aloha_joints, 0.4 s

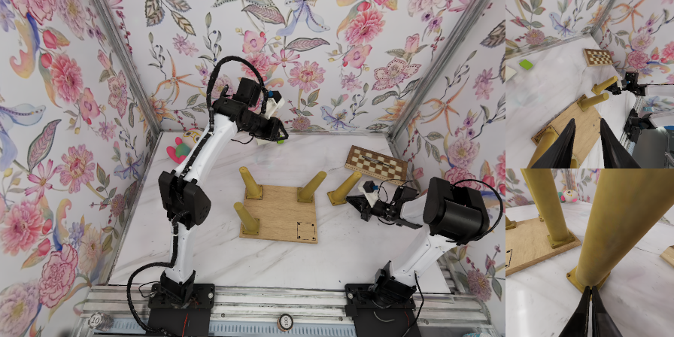R joints -25 107 32 17 -64 -53, 333 -289 33, 58 72 -37, 77 -64 -3, 5. L joints -26 120 132 -62 34 -4, 418 -8 299, 24 -73 -64, -63 -62 47, 34. Camera -148 75 858, 61 1 -79, 0 -100 -1
[-0.455, 2.096, 2.300, -1.085, 0.588, -0.073, 0.36, -0.436, 1.872, 0.562, 0.289, -1.116, -0.933, 0.05]

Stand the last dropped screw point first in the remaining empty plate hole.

[-0.455, 2.096, 2.300, -1.085, 0.588, -0.073, 0.36, -0.438, 1.885, 0.566, 0.274, -1.112, -0.937, 0.01]
